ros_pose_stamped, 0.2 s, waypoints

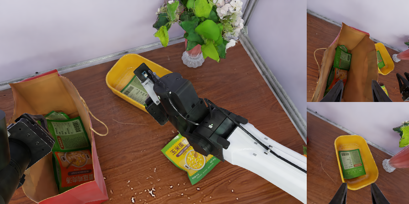R 457 -109 217, 81 10 -58, 33 -89 32, 39. L 380 163 349, 74 -8 -67, 21 -91 35, 46. Camera 154 -3 774, 44 -14 -89, -31 -95 -1
right_pose: {position: {x: 0.4570, y: -0.1087, z: 0.2172}, orientation: {x: 0.859, y: 0.226, z: 0.456, w: 0.064}}
right_gripper: {position: 0.0393}
left_pose: {position: {x: 0.3803, y: 0.1631, z: 0.3487}, orientation: {x: 0.897, y: 0.168, z: 0.391, w: 0.120}}
left_gripper: {position: 0.0461}

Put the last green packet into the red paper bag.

right_pose: {position: {x: 0.4614, y: -0.1142, z: 0.1995}, orientation: {x: 0.851, y: 0.309, z: 0.414, w: 0.099}}
right_gripper: {position: 0.0403}
left_pose: {position: {x: 0.3771, y: 0.1664, z: 0.3593}, orientation: {x: 0.884, y: 0.184, z: 0.408, w: 0.134}}
left_gripper: {position: 0.0464}
